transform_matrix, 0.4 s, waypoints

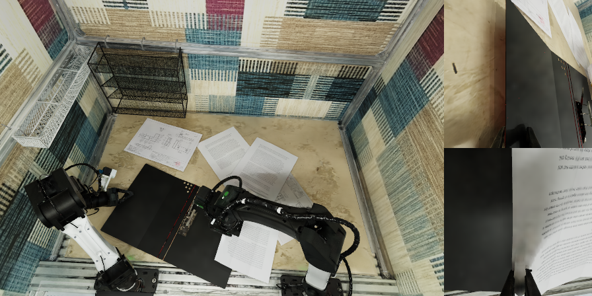R 157 -12 87, -1 0 -100, -28 -96 1, 8. L 298 374 24, 45 -75 -49, -26 -63 73, 18. Camera -110 11 967, 57 0 -82, 4 -100 3
right matrix: 0.961 -0.277 -0.014 0.157 -0.277 -0.961 -0.001 -0.012 -0.013 0.005 -1.000 0.087; gripper: 0.008
left matrix: 0.854 -0.257 0.452 0.298 0.204 -0.633 -0.747 0.374 0.478 0.730 -0.488 0.024; gripper: 0.018

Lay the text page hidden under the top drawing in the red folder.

right matrix: 0.938 -0.347 -0.007 0.142 -0.347 -0.938 -0.011 0.100 -0.002 0.013 -1.000 0.038; gripper: 0.000
left matrix: 0.854 -0.258 0.452 0.298 0.205 -0.632 -0.748 0.374 0.478 0.731 -0.487 0.024; gripper: 0.014
